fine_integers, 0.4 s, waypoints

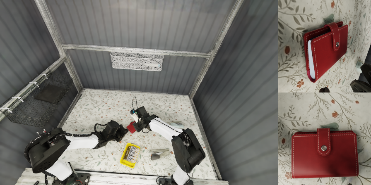R 336 -58 76, 35 33 -88, 68 -73 0, 41. L 296 18 57, 55 -57 -61, 42 -44 79, 0. Camera -78 -69 843, 70 1 -71, 5 -100 3
33603,-5794,7619,-26792,-10584,-6855,4072,29632,1778,5692,20967,8416,4161,0

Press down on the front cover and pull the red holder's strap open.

33603,-5794,7619,-26792,-10584,-6854,4062,30028,1445,6405,20679,8463,4192,0
